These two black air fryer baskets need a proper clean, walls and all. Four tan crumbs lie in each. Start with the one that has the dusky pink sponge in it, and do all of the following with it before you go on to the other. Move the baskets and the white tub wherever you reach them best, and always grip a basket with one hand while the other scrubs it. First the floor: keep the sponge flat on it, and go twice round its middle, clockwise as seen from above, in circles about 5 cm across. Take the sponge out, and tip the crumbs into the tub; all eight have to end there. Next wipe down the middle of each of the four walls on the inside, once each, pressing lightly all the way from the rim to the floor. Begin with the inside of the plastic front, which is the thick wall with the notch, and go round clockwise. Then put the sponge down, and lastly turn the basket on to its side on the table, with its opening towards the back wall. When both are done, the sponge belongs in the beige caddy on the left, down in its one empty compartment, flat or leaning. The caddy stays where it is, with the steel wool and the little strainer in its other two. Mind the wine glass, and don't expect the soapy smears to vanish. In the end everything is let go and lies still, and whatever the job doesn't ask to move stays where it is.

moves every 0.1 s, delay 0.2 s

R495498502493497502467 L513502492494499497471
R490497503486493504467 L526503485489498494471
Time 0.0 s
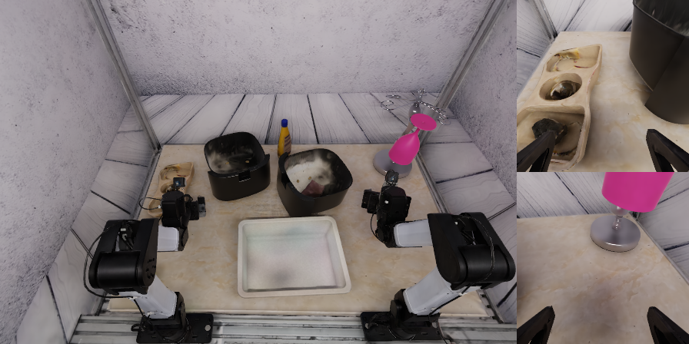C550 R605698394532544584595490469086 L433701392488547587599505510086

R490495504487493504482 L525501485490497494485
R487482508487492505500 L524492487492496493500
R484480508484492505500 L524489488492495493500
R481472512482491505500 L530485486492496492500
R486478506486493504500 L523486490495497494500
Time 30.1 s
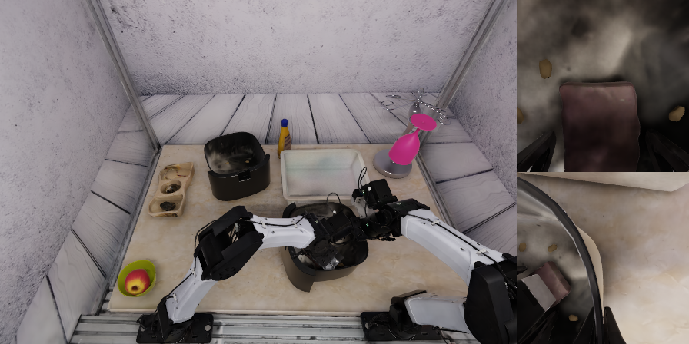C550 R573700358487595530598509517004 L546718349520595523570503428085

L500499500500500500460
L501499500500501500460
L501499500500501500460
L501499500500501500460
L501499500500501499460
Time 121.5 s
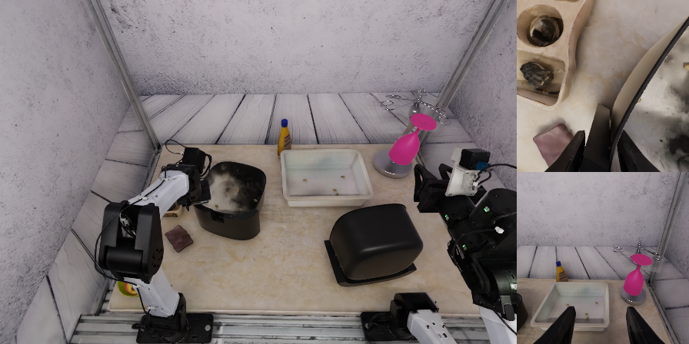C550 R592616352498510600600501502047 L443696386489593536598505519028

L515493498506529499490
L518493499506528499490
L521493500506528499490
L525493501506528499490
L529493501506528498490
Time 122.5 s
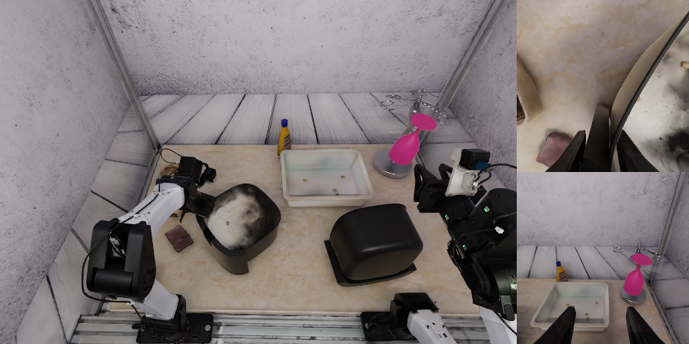C550 R592616352498510600600501502047 L456696378511593536591504459027

L546495508505525496490
L544496511504523496490
L541496513504520496490
L535497513504516496490
L531498511504514496490
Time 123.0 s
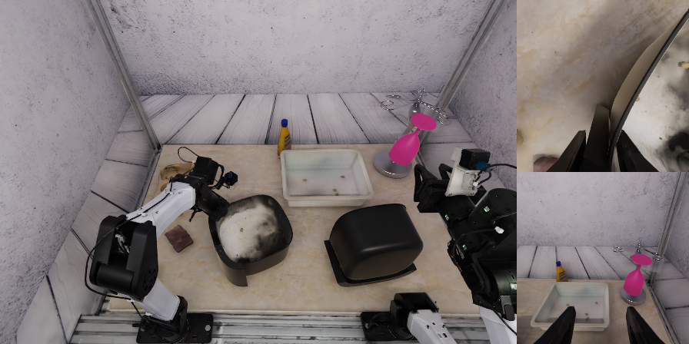C550 R592616352498510600600501502047 L469696376521593531577504436027

L528498511504512496490
L526498511504511496490
L525498512504510496490
L524499511504509496490
L524499511503509496490
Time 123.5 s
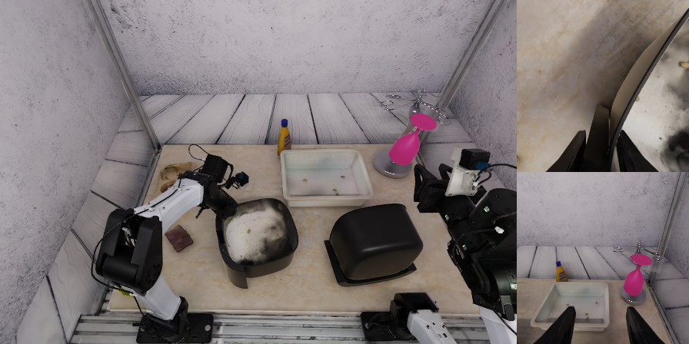C550 R592616352498510600600501502047 L475696377524593529570504428027

L524499511503509496490
L522499511503508496490
L519499510503506496490
L516499510503505496490
L515499510503504496540
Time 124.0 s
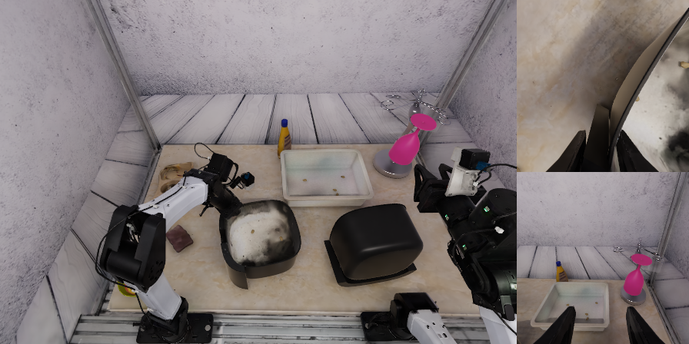C550 R592616352498510600600501502047 L478696377526593528566504425026

L515499510503504496540
L515499510503504496538
L512499508502503496509
L507498505502502497500
L504498502
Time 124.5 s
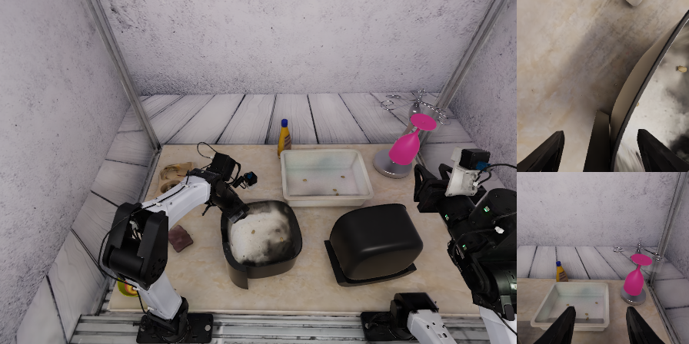C550 R592616352498510600600501502047 L481696379529592528563504423072

hold
hold
hold
hold
hold
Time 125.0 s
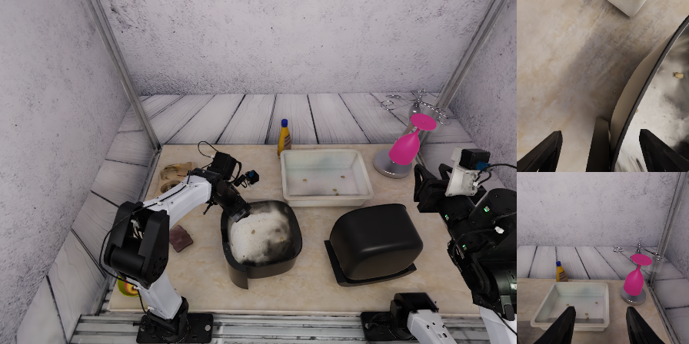C550 R592616352498510600600501502047 L482695380531591529562504422072

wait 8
R495511504493499500500 L496488494497499501500
R490521507487499501500 L494476489495499501500
R482528509482497501500 L493461489496500501500
R479531509479497501500 L493452490
R484526506482499501500 L493456490
R482526504482500500500 L488465493500495500513
R479527503482500500500 L482473497500489499513
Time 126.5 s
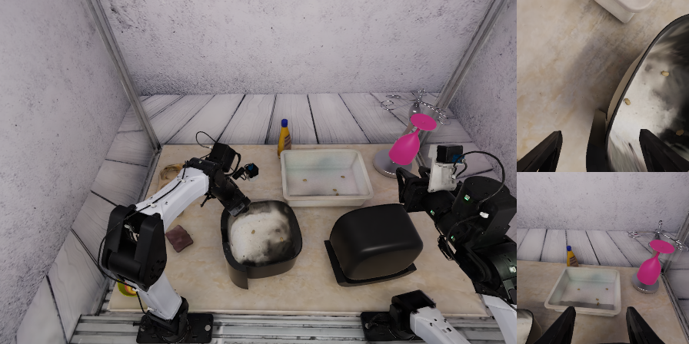C550 R583624356489528595599503511047 L482683378530591528562503422072

R480523502484500500500 L480479500500487499507
R480524502484501499500 L476483505501483499500
R478524501483501499500 L475487507502481499500
R476521500484501499500 L474490507502480499500
R475523500484501499500 L472493506502480500500
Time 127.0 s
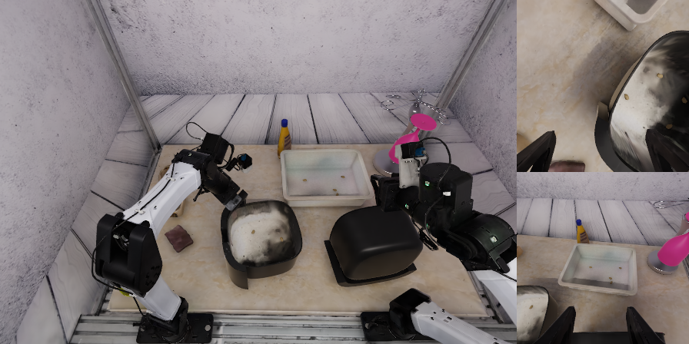C550 R572633359483545587599505516047 L478676378529591530570502428085

R474525498484502499500 L472497505501480500500
R472524497484501499500 L471500504501479500500
R471523497484502498500 L471502504501479500500
R472523496485502498500 L471502504501479500500
R471524495485502497500 L471501505502479499500
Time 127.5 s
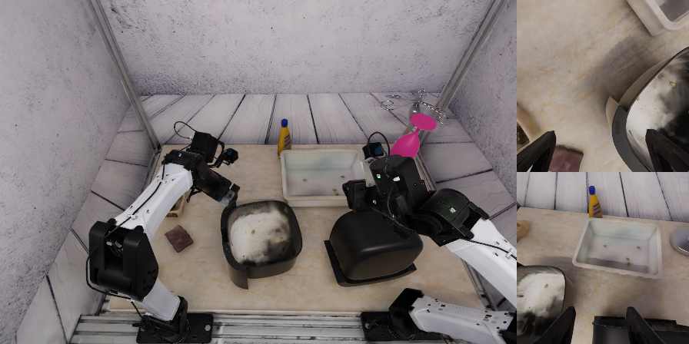C550 R556644360480566573598508520047 L469675380522591536585501447085

R483516495489502498500 L477500504502483500500
R482516495489502498500 L477501503502484500500
R479519495488501498500 L477501503502483500500
R470524493486500497500 L473503502502481500500
R478520494488500497500 L477502502502484500500
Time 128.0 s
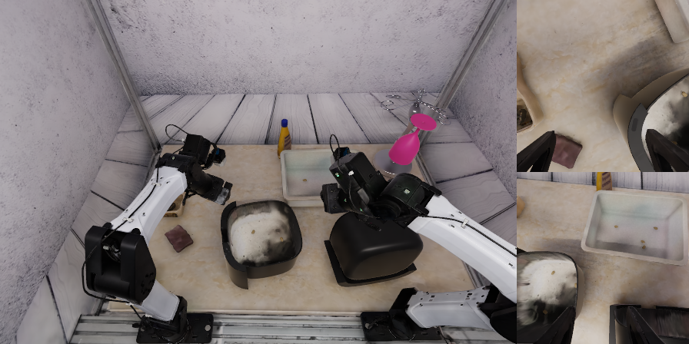C550 R544653361482577561598508519047 L463676380516591539593499463085

R480522493487500497500 L478503502502484500500
R480523493487500498500 L477504501502482500500
R474528493485499498500 L474506500501480500500
R481525493488499497500 L477504500502484501500
R486527495488499497500 L474508499502481501500
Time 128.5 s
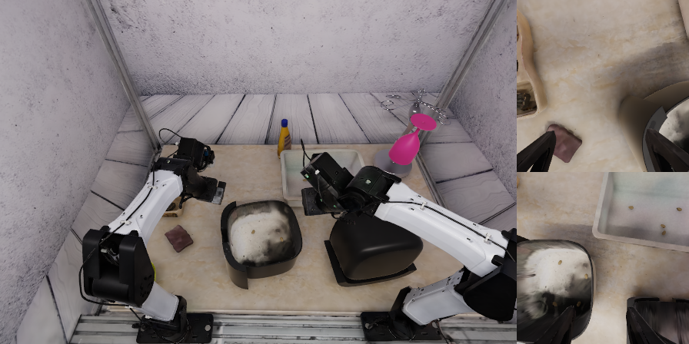C550 R533663361483586548598509519047 L456679380510591540598498480085

R490528497488500497500 L471512497501477501500
R488534499487500496500 L466518493500472501500
R486539501486500496500 L465520491500470501500
R491526500490500498500 L465521489500470501500
R496510500494500499500 L465521488500470501500
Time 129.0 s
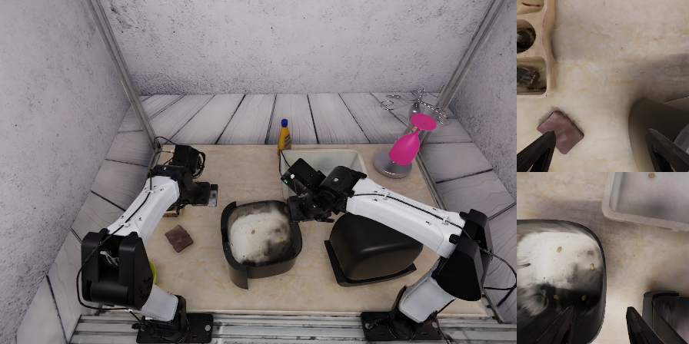C550 R527677360487593533598507520047 L449686377501592538600498504085

R499498499 L466521487500469501500
R501496499 L466522485500469501500
R502499499 L468522483500470502500
R503500498 L470520484501472502500
R503500498 L475514488502477503500
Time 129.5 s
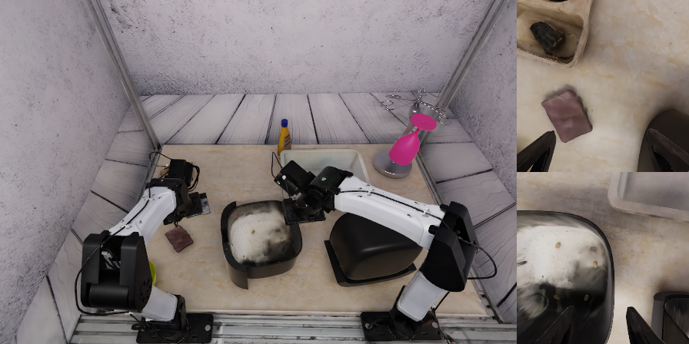C550 R525679360486595529598508520047 L439696371490594532593498536085

R504501498 L478511490502480503500
R504502498 L480508491501483503500
R503502499 L481508490501485503500
R501501499 L482508490500487503500
L484507490500489504500
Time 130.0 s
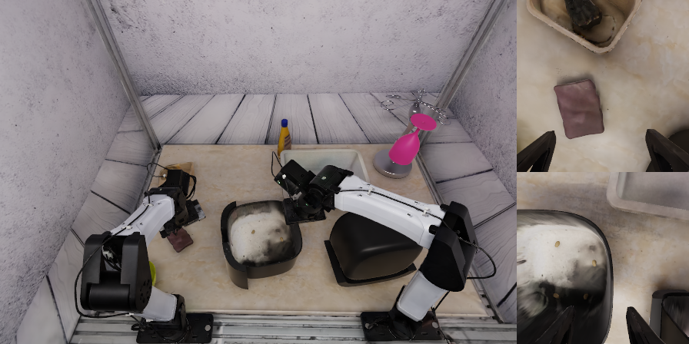C550 R526679360487595528598507519047 L434701367484595528584498554085

L485506491500490504500
L485506491500491504500
L485506491500491503500
L485505492500491503500
L487503493500493504500
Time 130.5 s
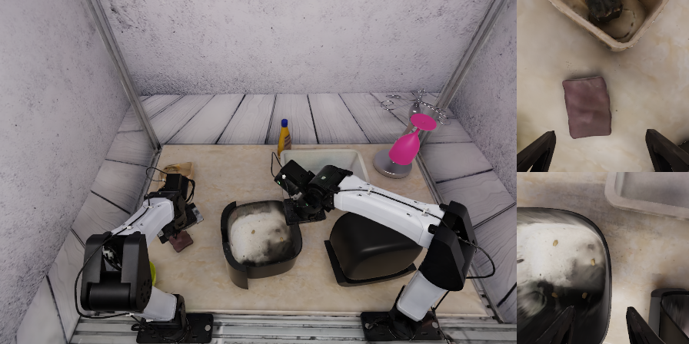C550 R526679360488595528598507519047 L433704364482595526580499560085

L489501495500494504500
L490501495500495504500
L490501495500496504500
L490501495500496504500
L491500496500497503500
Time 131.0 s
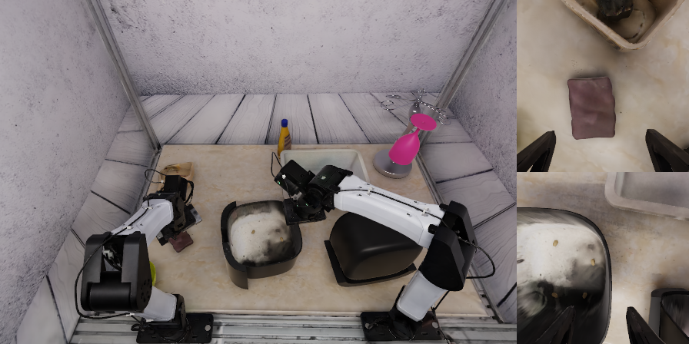C550 R526679360488595528598507519047 L431705364480595525577499563085

L494499498500498502500
L497499499
hold
hold
hold
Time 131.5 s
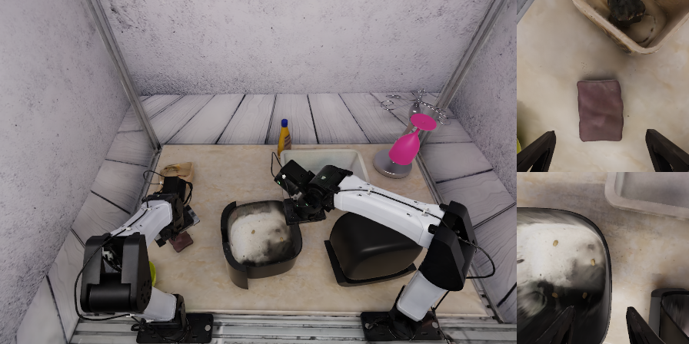C550 R526679360488595528598507519047 L429705363477594524576502565085

hold
R497513505502500502500 L500510504502500500500
R494525510504500504500 L499520509504500500500
R496537509503500503500 L499526507503500500500
R499538507 L499525507501500499500
R498532506 L499520506
R497526505 L500515505
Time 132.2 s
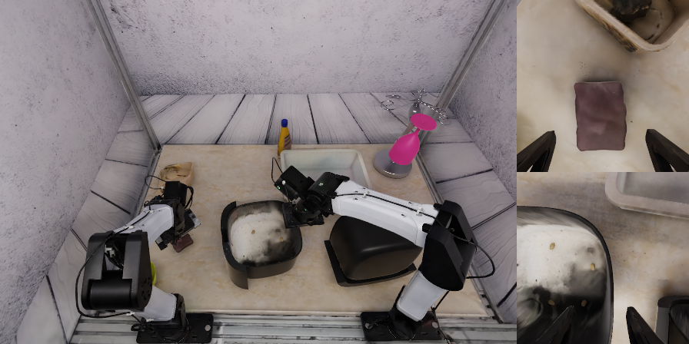C550 R525686361486595529598508519047 L429710363477594526576501565085

R499522503500499500500 L501513503
R500520501 L502512501499501499500
R503519499 L502512501
R505519497 L502511500
R505518497498499498500 L502511499
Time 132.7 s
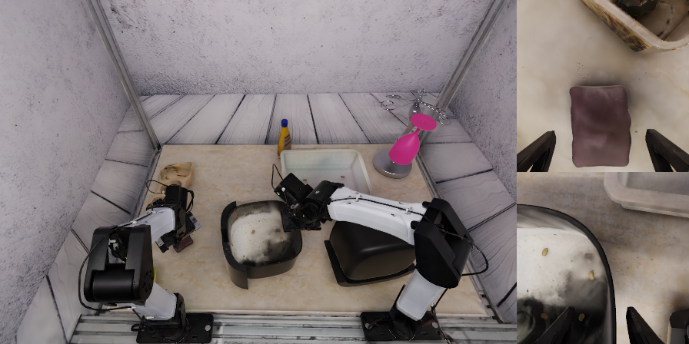C550 R525694363485594531598510518047 L428715363477594527575500566085

R504517498498499498500 L502510499497501499500
R504517497498499498500 L502510499497501499500
R505517496498498498500 L502510499497501499500
R505514496498498498500 L502507500
R504511497 L502506500
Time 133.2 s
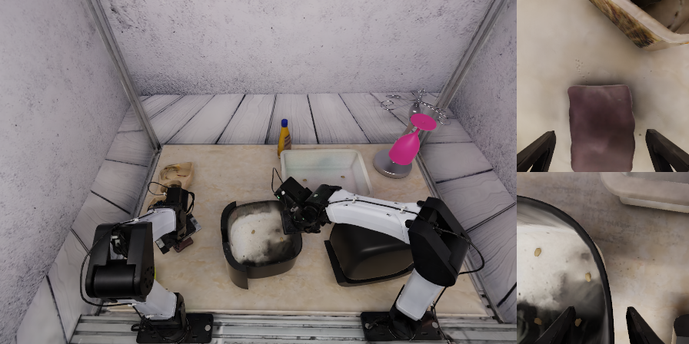C550 R525698363486594530598509518047 L428717363477594525575501566085

R503509497 L502506499
R504509496 L502506499
R504509496 L502506499
R504508496 L502505499
R503507497 L502503500
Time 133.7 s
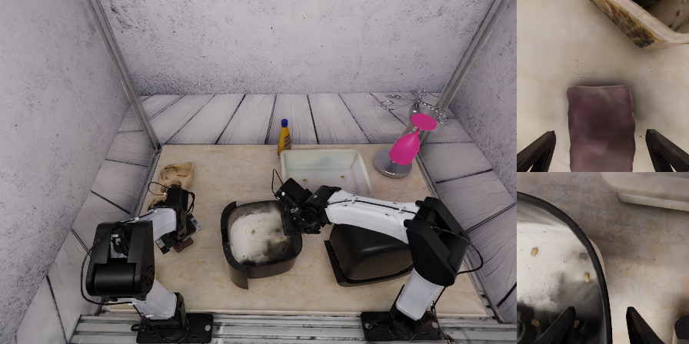C550 R525699363486594530598508518047 L428718363477594525575501566085

R501504498 L502501500
R500503498 L502501500
R500502499
hold
hold
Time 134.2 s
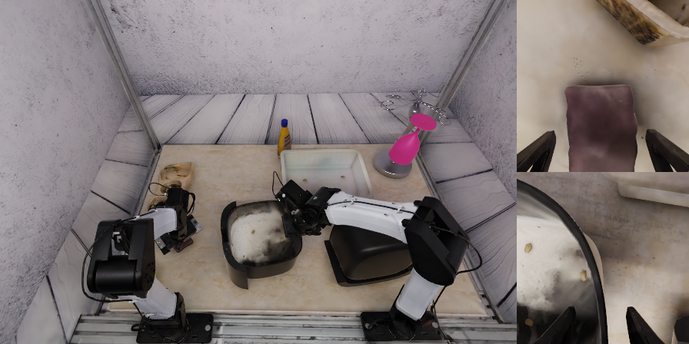C550 R526700362487595529598508519047 L428718363477594524575502566085

hold
hold
R500500500500501500461 L500500500500500500460
R500500500500501500461 L500500500500501500460
R500499500500501500480 L500500500500501500460
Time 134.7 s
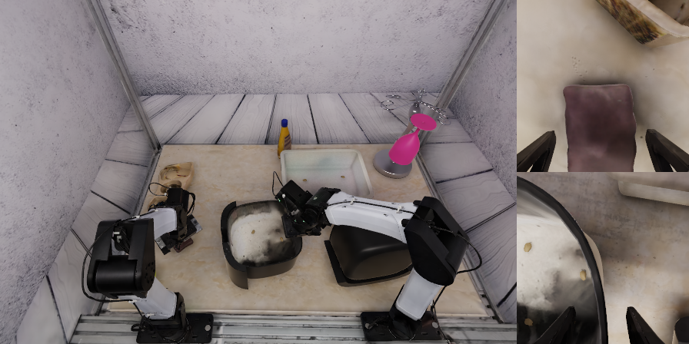C550 R526701362487595528598508519028 L429718363478594524575501566066

L500500500500500500460
L500500500500500500460
L500500500500500500460
R500499500500500500495 L500489495498500500490
R501498500500500500495 L500479491496500500490
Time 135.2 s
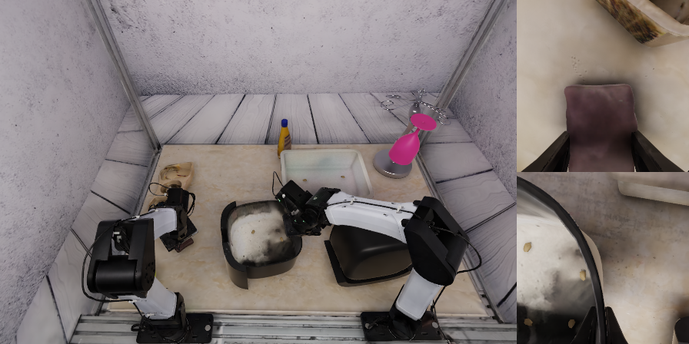C550 R526701362487595528598508519006 L429718363478594524576501565053

R500497500 L504465491496505501490
R500496500 L508453496498509501490
R500496500 L508459500500509501490
R500496500 L514461497499514501490
R500496500 L519463493498518501490
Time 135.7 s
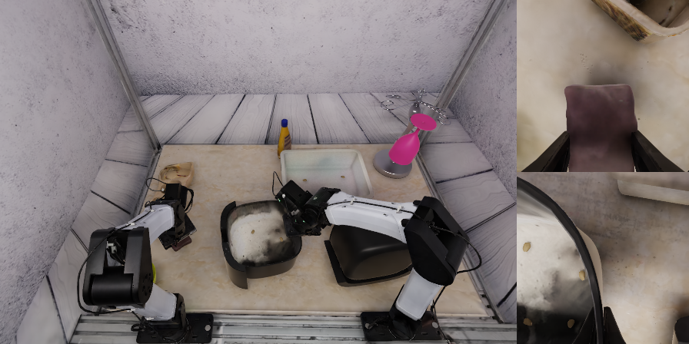C550 R526701362487595528598508519003 L429710361478595523578503563053

R500497500 L517469495499516501490
R500497501 L518464496500518501490
R500496501 L520462494500520501490
R499496501 L525457492500523501490
R499497501 L527453492501525500490
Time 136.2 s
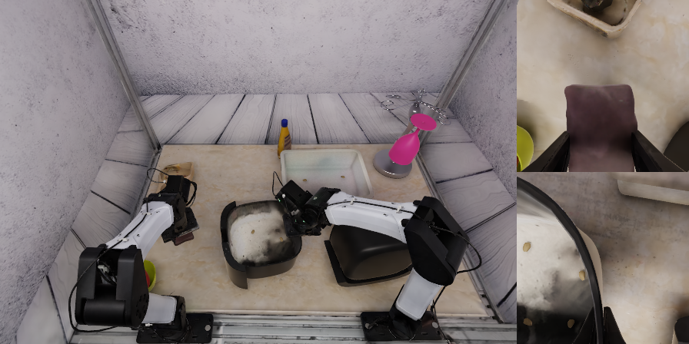C550 R526701362487595528598508519003 L435699360482595525588505546053

R499497501 L527454490500525500490
R499498501 L527457487499526501490
R499498501 L528459486499526501490
R499498500 L528460485499526500490
L529461486500526500490
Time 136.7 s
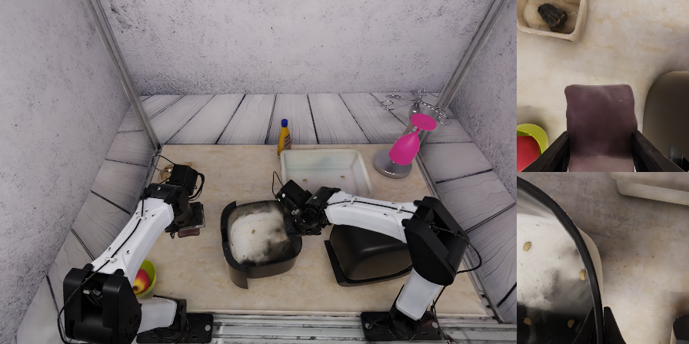C550 R526700362488595528598507519003 L447683357491595530599505514053

L530463487500526499490
L533467487501526499490
L534470488501525499490
L537477490501525499490
L539482492501525498490
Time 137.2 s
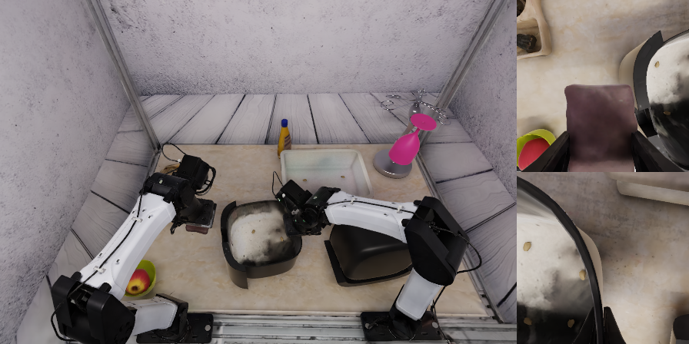C550 R526700362488595528598507519003 L459671354501595532598505481053

L542492495500524498490
L541497497501522498490
L533497499502517498490
L529497501503514497490
L525498502503511497490
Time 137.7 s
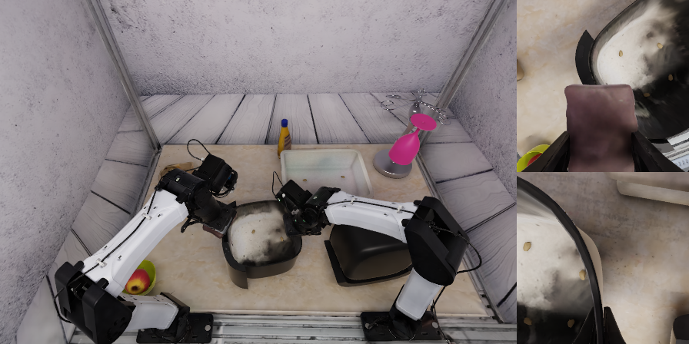C550 R526700362488595528598507519003 L473671350510596527588505452053

L524499502502510497490
L517498502502507497490
L515498502502506497490
L514498501502506497490
L515499500502506498490
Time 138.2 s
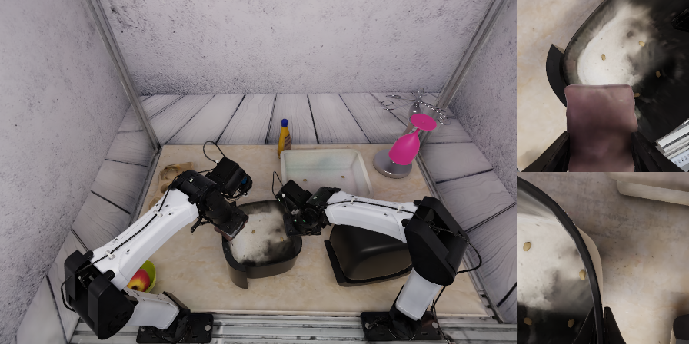C550 R526700362488595528598507519003 L479672350513596526582504443053

L514500500501506498490
L513501500501505498490
L513501500501505498490
L512501499501505498490
L509500499501504498490
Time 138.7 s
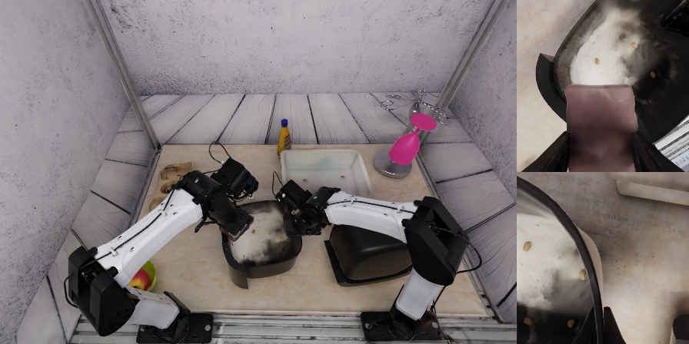C550 R526700362488595528598507519003 L483673350515595525579504438053

L507499500501502498490
L505498500
L505497500
L505497500
L505497500
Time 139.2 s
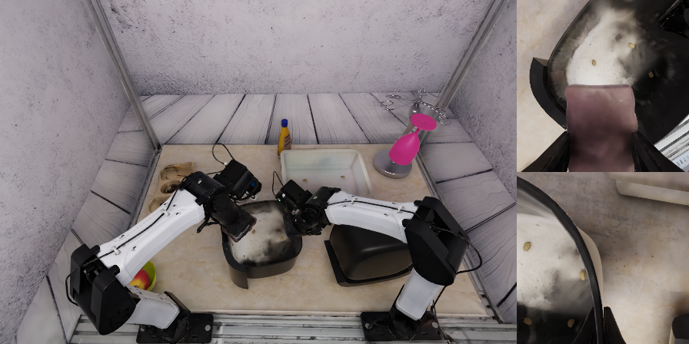C550 R527700362488595528598507519003 L484674350516595525577504437053

L504497500
L503498501
L502498501
L501498501
hold
hold
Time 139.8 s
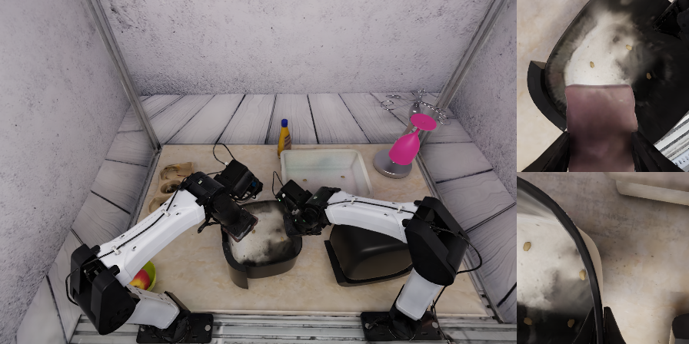C550 R527700362488595528598507519003 L485674350517595525577503436053

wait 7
L506510502502500499490
L512522503503499497490
L515536500502499498490
L514543498
L513535501502497498490
L515535504503497498490
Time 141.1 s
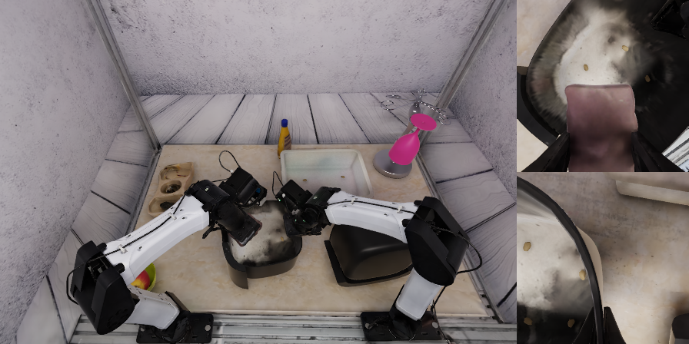C550 R527700362488595528598507519003 L488681349519595525576502434053

L516538507503497499490
L514537506502497500490
L513538510502497500490
L514538513503497499490
L512535513503498500490
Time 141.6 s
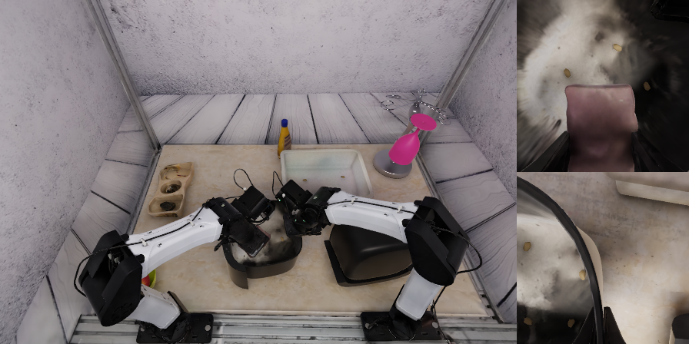C550 R527700362488595528598507519003 L494695348521595525575501434053

L507537511501499501490
L504537510500500502490
L500537508499500502490
L497536506498501503490
L487529501497500506490
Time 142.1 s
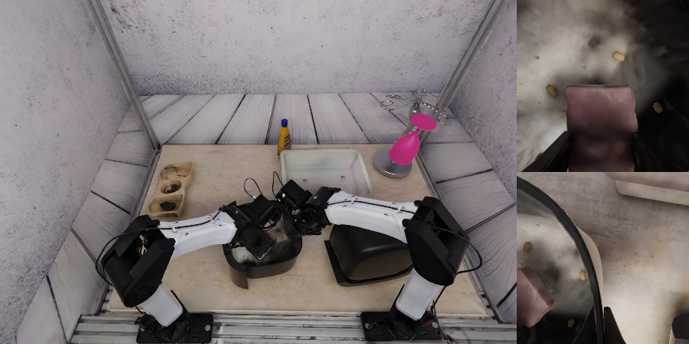C550 R527700362488595528598507519003 L499708351520595525575501434053

L477523497497499510490
L475515499498499511490
L475511502500500512490
L481508510501500509490
L489506517502501505490
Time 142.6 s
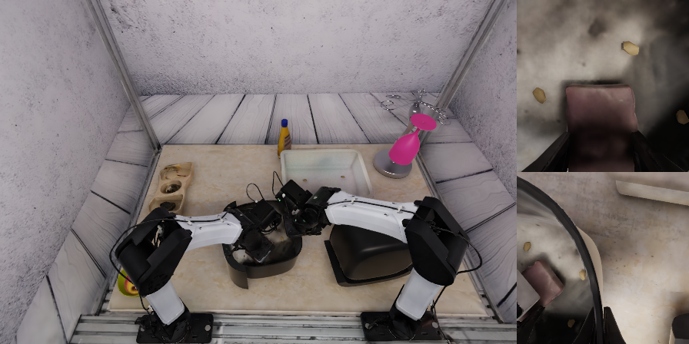C550 R527700362488595528598507519003 L496716352515596523574504433053

L498506519502500501490
L505508518501500497490
L512509510499500495490
L515509505498499493490
L516509496496499493490
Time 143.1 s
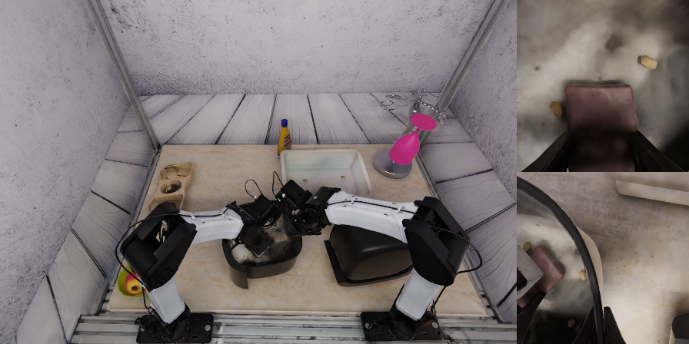C550 R527700362488595528598507519003 L497716358516595525574505433053

L515508489494498493490
L512509482493498495490
L511510475492498496490
L503512470491498500490
L495513466490498502490
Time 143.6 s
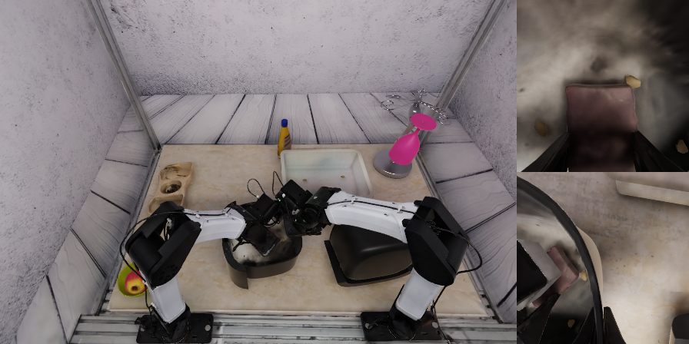C550 R527700362488595528598507519003 L503716358524594525574498433053

L484513465490498506490
L476513463490498509490
L469512466491498513490
L463511470492498516490
L460510479495498517490
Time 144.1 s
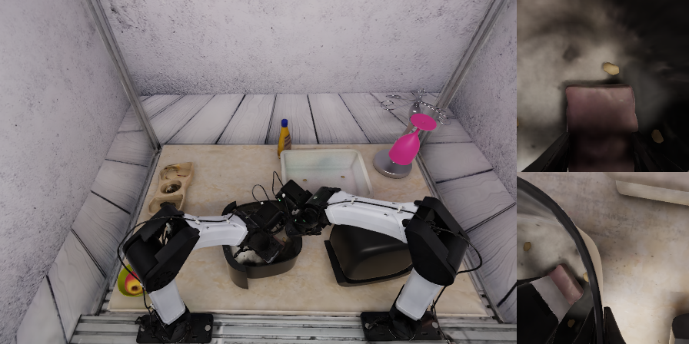C550 R527700362488595528598507519003 L505716351525594521574496432053

L457509486497498517490
L459507495498499516490
L463505501500500515490
L468505509501499512490
L473503516502499510490
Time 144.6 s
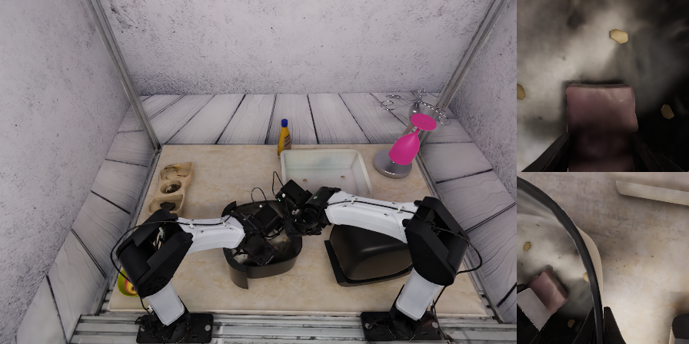C550 R527700362488595528598507519003 L499716349516596521573503432053

L481504519502499507490
L489505521502500504490
L500507519502500500490
L507508518501500497490
L512509511500500494490
